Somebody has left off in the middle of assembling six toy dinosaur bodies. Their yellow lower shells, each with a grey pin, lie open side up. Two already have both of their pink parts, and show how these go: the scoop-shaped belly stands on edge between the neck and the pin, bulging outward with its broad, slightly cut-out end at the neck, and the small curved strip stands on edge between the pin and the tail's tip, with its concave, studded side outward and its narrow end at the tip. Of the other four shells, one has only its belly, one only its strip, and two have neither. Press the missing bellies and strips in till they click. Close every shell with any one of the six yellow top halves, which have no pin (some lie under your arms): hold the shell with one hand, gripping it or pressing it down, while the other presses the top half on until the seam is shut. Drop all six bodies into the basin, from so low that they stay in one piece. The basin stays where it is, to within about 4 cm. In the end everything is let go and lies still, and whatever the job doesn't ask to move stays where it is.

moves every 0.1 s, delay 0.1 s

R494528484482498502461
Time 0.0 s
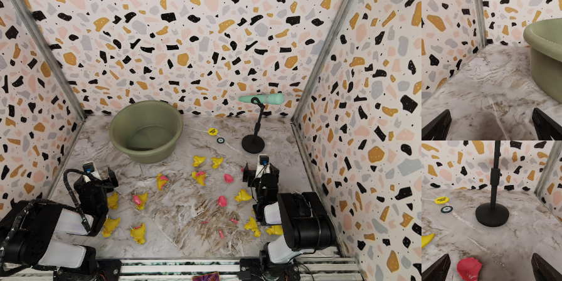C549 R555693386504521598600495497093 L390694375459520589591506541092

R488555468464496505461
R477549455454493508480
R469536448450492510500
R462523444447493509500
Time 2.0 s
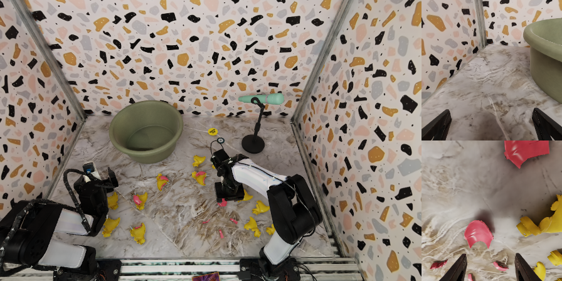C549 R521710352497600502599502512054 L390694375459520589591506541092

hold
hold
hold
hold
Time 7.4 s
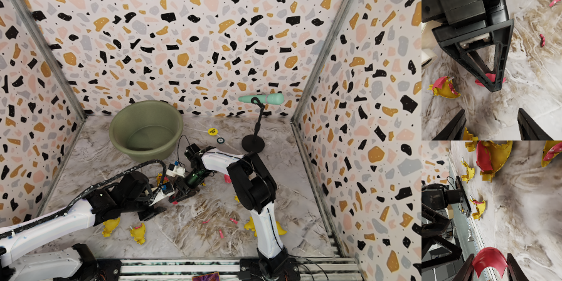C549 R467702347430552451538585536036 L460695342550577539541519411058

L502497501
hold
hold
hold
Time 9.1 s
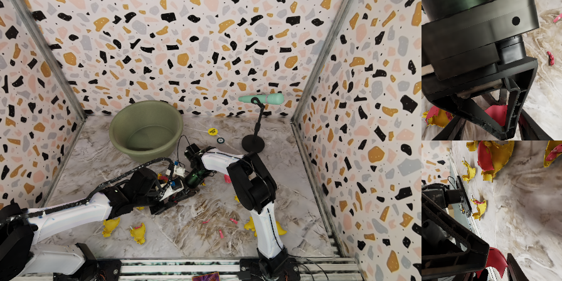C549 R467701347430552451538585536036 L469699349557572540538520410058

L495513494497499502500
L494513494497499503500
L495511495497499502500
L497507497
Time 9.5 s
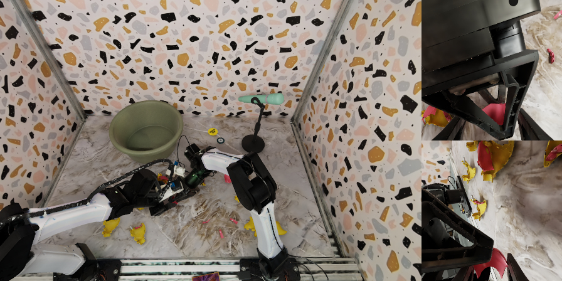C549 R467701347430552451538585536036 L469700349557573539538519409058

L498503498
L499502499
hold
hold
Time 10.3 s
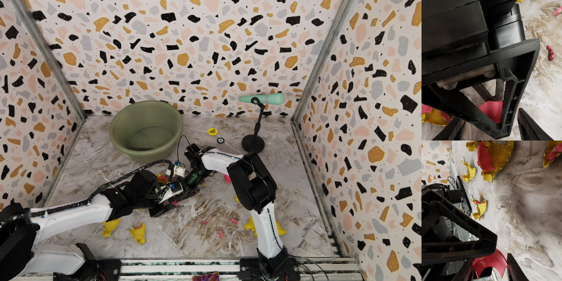C549 R467701347430552451538585536036 L468702348556573538538518409051

L499500500501500501460
L499500500500500501460
L499500500500500501460
hold
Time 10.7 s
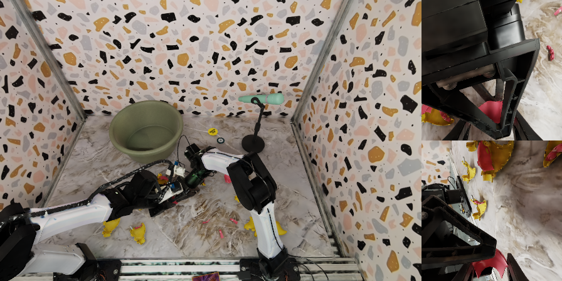C549 R467701347430552451538585536036 L468702348556574538538518409044

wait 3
R500500500501499500514
R500500500501500500513
R500500500501500500512
L502498502
L503496503
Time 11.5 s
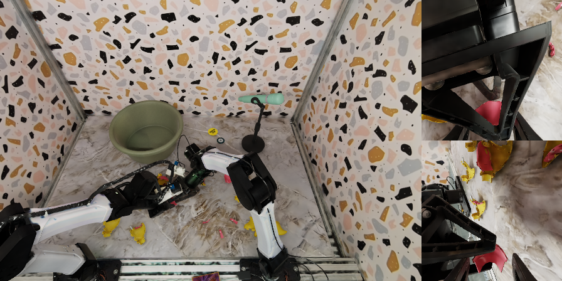C549 R467702347430553451538585537048 L467703347554575537538517409044

L503496503
R506497497499498500500 L503496503
R512494496498497499500 L503496503
R523488500498496499500 L500499501500500499490
R531482506500496500500 L497502498499499500490
R545476515 L487509489493496504490
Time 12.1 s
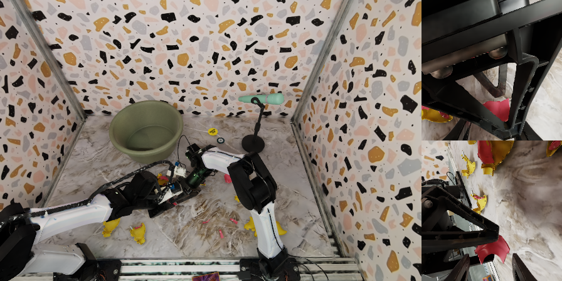C549 R470700346432553449538585536048 L467703347554575537538517409044

R556474518501499501500 L477517479486493509490
R552477514500500501500 L463515468477487515490
R544480509500500501500 L454509459470481520490
R525486500 L449498455467475525490
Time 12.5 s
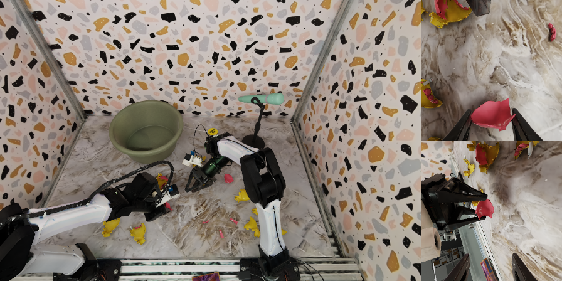C549 R485694355430552452539585536048 L462706342545584530543509410044

R512489496500497501500 L445495449464471529490
R505491494500497501500 L442499446464470534490
R503493495 L440505444465471537490
R502494496 L445510449470476535490
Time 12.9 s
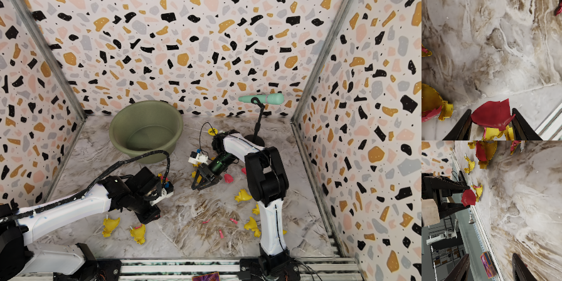C549 R489692355430552451538585536048 L452702333521597512562496422044

R502494497 L452510455476480531490
R502494497 L462507466483486523490
R501495498 L470505475489491516490
R501497499 L477502483493494511490
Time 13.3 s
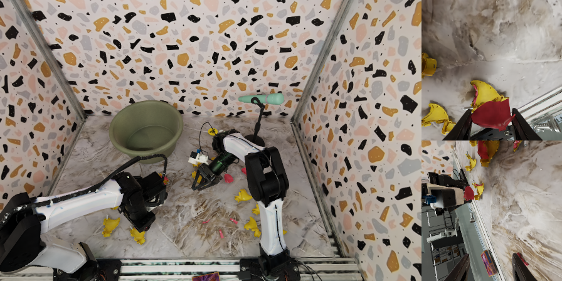C549 R489691354430552450537585536048 L443705324498600494575497433044

L481501486494496509490
L482501487495497508490
L483501487495498508490
L483501487495498508490
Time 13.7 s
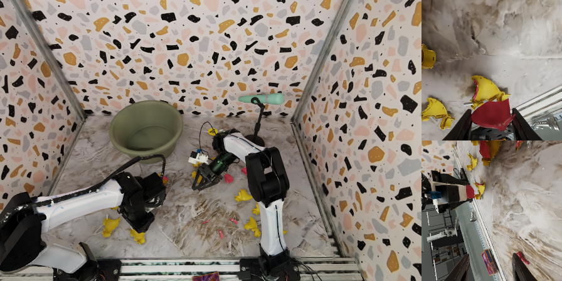C549 R489690354430552450537585537048 L442705323496600492576498435044

L483501487495498508490
L485501488495498507490
L488502490496499505490
L492502493497499504490
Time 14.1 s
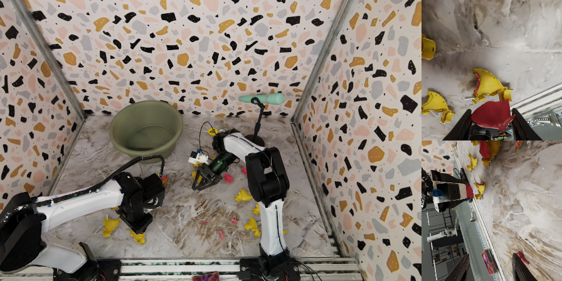C549 R489690354430552450537585537048 L440705321492599490577500436044

L495502496
L498501499
hold
hold
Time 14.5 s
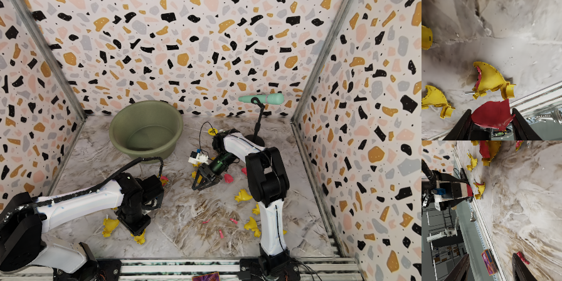C549 R489690354430552450537585537048 L438705320489599488578501437044

hold
L504502503504499496490
L507502506507498492490
L505502505512497487490
L504499505516497483490
L503500503514498485490
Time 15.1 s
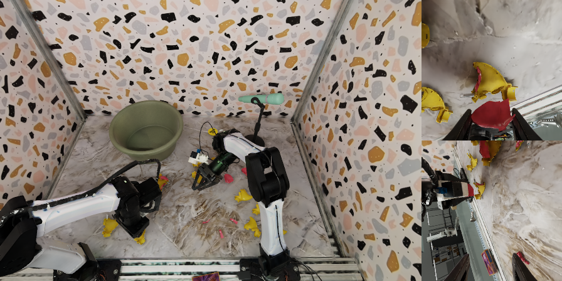C549 R489690354430552450537585537048 L437707319494599492578500438044

L503502504511498488490
L505504505507499493490
L505504505504499496490
L507501507503499496490
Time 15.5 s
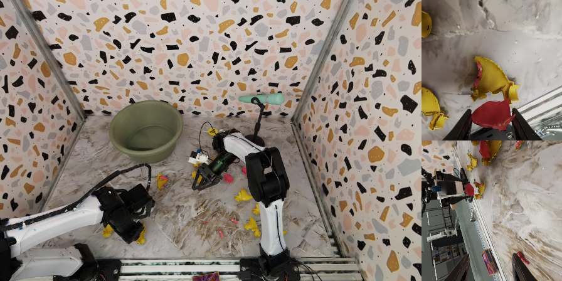C549 R489690354430552450537585537048 L435709317501600499579498439044

L507499508503499496490
L507499507503499496490
L506499506503499497490
L506499506503500497490
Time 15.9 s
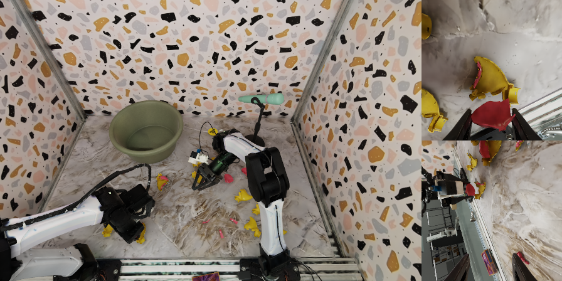C549 R489690354430552450537585537048 L436709317502600500579498439044

L505499506503500497490
L505499505502500497490
L503499504
L502499502
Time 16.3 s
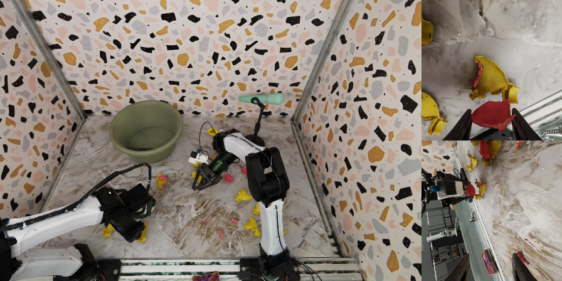C549 R489690354430552450537585537048 L437709318504600502580498439044

hold
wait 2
L500500500
L500501500
L499503499499501501490
